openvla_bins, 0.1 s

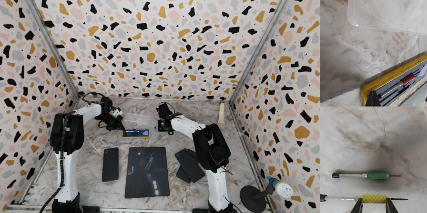R 34 127 949, -6 24 97, 100 -5 7, 29. L -229 137 960, 53 54 65, 85 -38 -37, 0. Camera 831, 3 -68 -74

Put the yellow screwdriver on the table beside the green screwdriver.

128 128 128 128 128 128 59 128 128 128 128 128 128 0
